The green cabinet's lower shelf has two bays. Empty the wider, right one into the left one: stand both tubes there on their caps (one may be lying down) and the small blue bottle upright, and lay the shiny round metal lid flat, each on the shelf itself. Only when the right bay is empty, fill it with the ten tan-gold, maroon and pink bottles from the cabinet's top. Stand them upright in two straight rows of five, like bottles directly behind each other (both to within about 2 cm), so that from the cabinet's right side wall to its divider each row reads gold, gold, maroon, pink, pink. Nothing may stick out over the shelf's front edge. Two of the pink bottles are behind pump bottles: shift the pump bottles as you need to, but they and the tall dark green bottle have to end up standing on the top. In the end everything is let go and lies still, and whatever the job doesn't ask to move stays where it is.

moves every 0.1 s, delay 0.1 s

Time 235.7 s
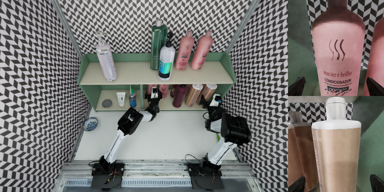C551 R619677386509487599600500491094 L513684410490489599599499510094

R494478460499500501500 L497466455506499496500
R490468470 L497470459505500496500
R487464482497499502500 L496469463505500496500
R486468491496499503500 L496467468506499496500
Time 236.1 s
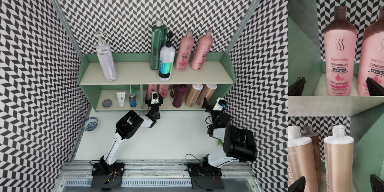C551 R616665375509483598600499491094 L513683397490489599599498510094

R485472496493499503500 L496468470506499496500
R486471500493500503500 L497470470505500497500
R488468500494501503500 L497472470504500497500
R488466500494501503500 L494471470504500497500
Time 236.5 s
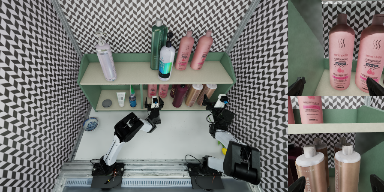C551 R610653374505484599600500495094 L513681387489488599599497510094

R488466499494502502500 L492471470504500497500
R488466498495502502500 L489473471504501497500
R488464497495502501500 L484474476504501497500
R489463497495502501500 L478475481505501498500
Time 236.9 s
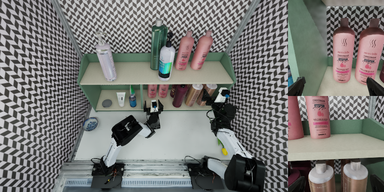C551 R604641374503486599600501497094 L510680378490488599599497510094

R489462496496502501500 L476476485505501498500
R488460495496502500500 L474477490504502498500
R487461495496502500500 L473477494504502498500
R488460494497502500500 L472477497505503499500
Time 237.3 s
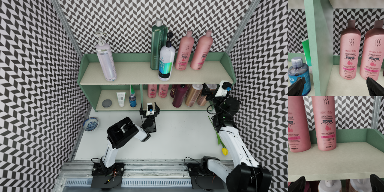C551 R599630374502487599600501498094 L503679373489488599599498510094

R487460497497502500500 L471479499505503498500
R488461501497502500500 L473482498504504498500
R488463505497501500500 L475481498504504498500
R490469514497502500500 L473481497505504498500
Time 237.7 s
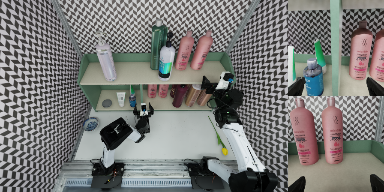C551 R593615375500485599600501501094 L492678372488488599599499511094

R492474521497502500500 L471482498505504498500
R495480519 L476483498504504498500
R499484522499502499500 L473482497504504498500
R501485524501502499500 L470482496504505498500
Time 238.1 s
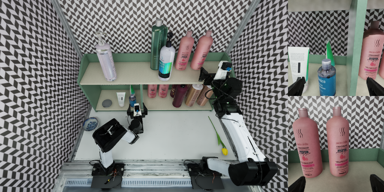C551 R590607384499487599600502501094 L481677371488487598599499512094

R501486528 L466487496503504499500
R501487526 L471490498502504500500
R502485520 L479492499502505500500
R502482508503502500500 L491493500501506500500
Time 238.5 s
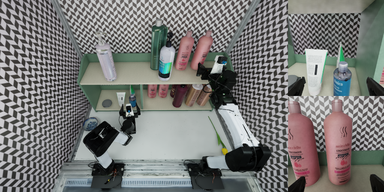C551 R590608394499489599600501501094 L469676370486487598599498514094

R502479504503502500500 L493493500501506500500
R503478504503502500500 L494493499501505500500
R503481506 L492494499501504501500
R504488507 L493494499501504501500
